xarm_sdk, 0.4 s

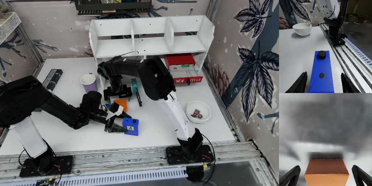R 313 5 26, -4 -1 -100, 12 -99 1, 95. L 132 -38 84, -26 -93 -27, -96 26 2, 58. Camera -227 -69 712, 65 -5 -76, -8 -100 -1
right.set_servo_cartesian([312.8, 4.7, 26.2, 179.5, 2.5, 6.8])
right.set_gripper_position(811)
left.set_servo_cartesian([131.8, -38.1, 84.0, 176.6, -74.5, -102.0])
left.set_gripper_position(493)

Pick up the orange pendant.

right.set_servo_cartesian([308.9, 1.9, 23.1, 179.6, 3.7, 6.8])
right.set_gripper_position(309)
left.set_servo_cartesian([135.6, -38.5, 82.8, 176.5, -74.0, -100.5])
left.set_gripper_position(498)
